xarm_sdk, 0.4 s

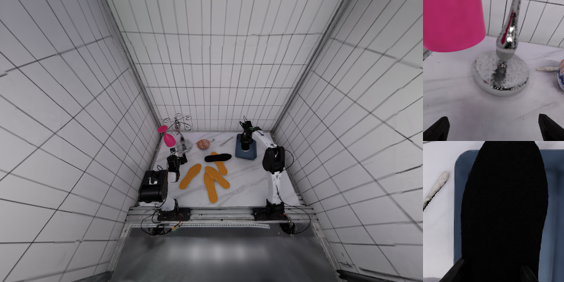R 529 -220 98, 39 -3 -92, -20 -98 -5, 51. L 395 329 90, 92 9 -38, 14 -98 11, 94. Camera -130 70 888, 64 -1 -76, -1 -100 0
right.set_servo_cartesian([529.3, -219.6, 98.3, -176.8, -23.1, -12.8])
right.set_gripper_position(460)
left.set_servo_cartesian([394.7, 329.3, 89.7, 163.9, -66.4, 23.0])
left.set_gripper_position(850)

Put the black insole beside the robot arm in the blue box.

right.set_servo_cartesian([533.8, -205.7, 49.0, -176.9, -23.5, -12.6])
right.set_gripper_position(95)
left.set_servo_cartesian([394.8, 329.3, 89.8, 163.9, -66.5, 23.0])
